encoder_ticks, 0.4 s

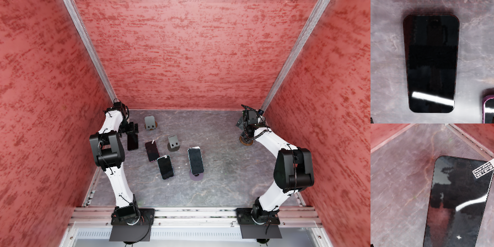R joints 5 98 70 -21 26 36, 452 -346 160, 61 -41 -67, -62 -78 -9, 95. L joints 13 121 104 -64 0 0, 436 406 102, 16 4 -99, 23 -97 0, 94. Camera -118 59 877, 64 -1 -77, 0 -100 1
2103,3161,2844,1807,2349,2453,95,2201,3428,3235,1325,2051,2046,94

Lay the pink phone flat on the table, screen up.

2092,3339,3184,1400,2362,2619,95,2200,3413,3231,1332,2050,2045,95
